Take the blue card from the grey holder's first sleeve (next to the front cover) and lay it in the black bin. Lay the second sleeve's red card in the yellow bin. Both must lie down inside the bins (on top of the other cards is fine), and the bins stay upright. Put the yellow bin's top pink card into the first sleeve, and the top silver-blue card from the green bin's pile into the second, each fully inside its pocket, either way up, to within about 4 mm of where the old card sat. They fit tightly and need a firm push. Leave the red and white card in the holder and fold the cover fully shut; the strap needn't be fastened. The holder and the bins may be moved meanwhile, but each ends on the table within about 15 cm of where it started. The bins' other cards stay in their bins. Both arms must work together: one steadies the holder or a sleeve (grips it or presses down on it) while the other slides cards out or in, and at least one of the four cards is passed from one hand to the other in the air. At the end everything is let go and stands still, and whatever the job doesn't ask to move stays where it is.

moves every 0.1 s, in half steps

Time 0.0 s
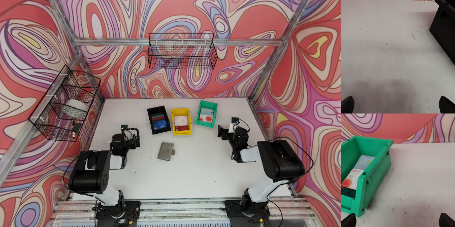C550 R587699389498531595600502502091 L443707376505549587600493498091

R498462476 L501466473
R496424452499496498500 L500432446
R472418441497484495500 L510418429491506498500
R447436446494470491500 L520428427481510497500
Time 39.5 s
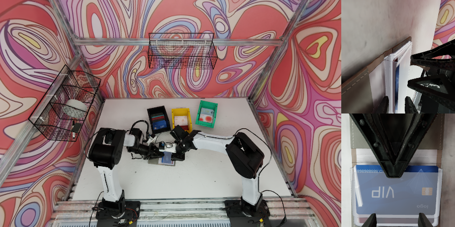C550 R505715346458591505508498600046 L491714347590543490543410499016

R509504496 L499496502
R509504496 L499496502
R511504495
R509504496
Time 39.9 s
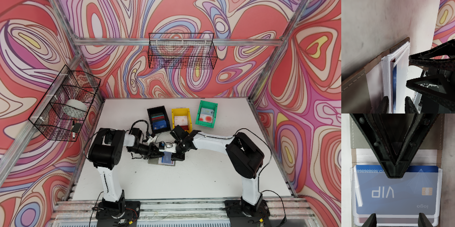C550 R505715346458591505508498600046 L491714347590543490543410499016

R509504496
R509504496
R509504496 L498502499
R509504496 L496502499
R511504495 L496502499
R509504496
R509504496
R509504496
R509504496
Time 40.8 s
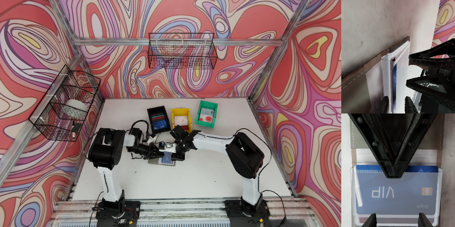C550 R505715346458591505508498600046 L491714347590543490543410499016

R509504496
R509504496
R509504496
R509504496
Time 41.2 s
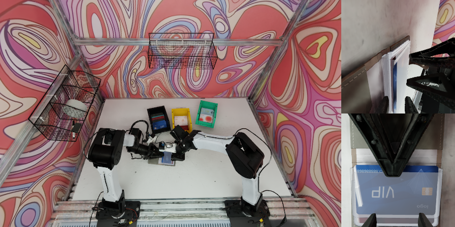C550 R505715346458591505508498600046 L491714347590543490543410498016

R509504496
R509504496
R509504496
R509504496 L499502502
R509504496 L499502502
R511504495
R509504496 L499502502500498500485
R509504496 L501502502500500500485
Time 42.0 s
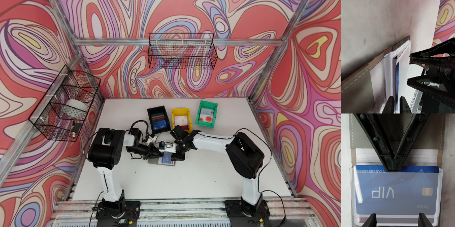C550 R505715346458591504508499600046 L491714347590543490543410498002

R509504496
R507504496
R505504497
R505504497
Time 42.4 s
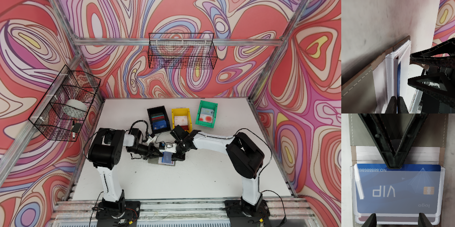C550 R505715346459591504508499600046 L491714347590543490543410498000

R505504497
R505504497
R505504497
R505504497
R505504497
R505504497
R505504497
R505504497
R505504497
R505504497
R505504497
R505504497
R505504497 L498500501500498500514
R505504497 L498500501500498500509
R505504497 L500502500500500500506
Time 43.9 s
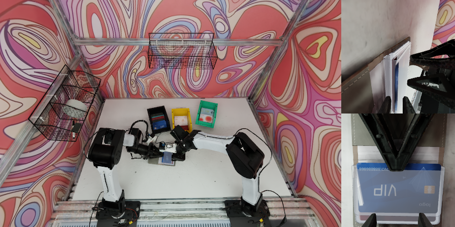C550 R505715346459591504508499600046 L491714347590543491543410499010

R504504499
R504502499
R504502499 L499502496
R503504497 L499502496
R503504497 L499502496
R504504499 L499502496
R504504499 L503502495
R503504497 L505504497
R504504499 L505502497
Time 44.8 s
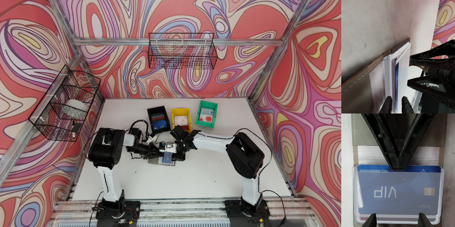C550 R506715346459591504507499600046 L491714348590543491543410498009

R504504499 L501502498
R504504499 L501502498500498500491
R503504497 L501502498500498500491
R504502499 L501502496
